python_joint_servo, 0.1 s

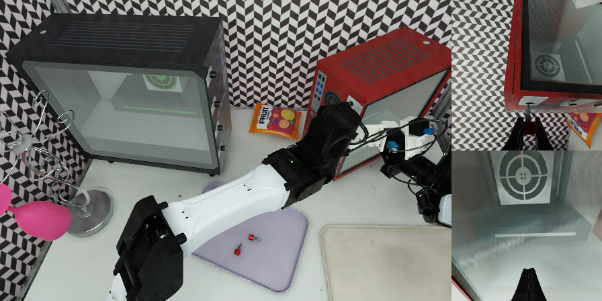R joints -17 112 49 55 -47 -5, 489 -321 152, 86 50 -11, 50 -86 -2, 0. L joints -55 132 120 4 -29 76, 454 -196 294, 89 -43 -14, -20 -10 -97, 13. Camera 2 -2 725, 62 9 -78, 5 -100 -8
right.servo_j([-0.302, 1.951, 0.854, 0.959, -0.821, -0.086])
right.gripper.move(0.000)
left.servo_j([-0.952, 2.310, 2.096, 0.068, -0.513, 1.327])
left.gripper.move(0.013)

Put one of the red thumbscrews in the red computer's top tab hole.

left.servo_j([-0.952, 2.317, 2.105, 0.067, -0.513, 1.327])
left.gripper.move(0.000)
